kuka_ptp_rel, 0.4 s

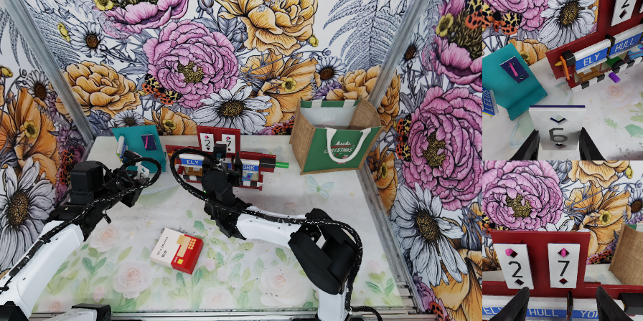R joints 49 106 67 38 56 0, 419 -21 261, 99 -11 1, -11 -99 0, 64. L joints -4 68 49 -11 17 23, 367 231 218, 80 -35 -48, -49 -85 -19, 39. Camera -135 -58 885, 65 -1 -76, -1 -100 1

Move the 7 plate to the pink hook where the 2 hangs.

R: PTP_REL {A1 -0.04, A2 0.24, A3 -0.28, A4 1.06, A5 0.01, A6 -0.52}
R: GRIP(63.9)
L: PTP_REL {A1 0.02, A2 -0.15, A3 -0.18, A4 0.38, A5 0.12, A6 0.06}
L: GRIP(29.0)
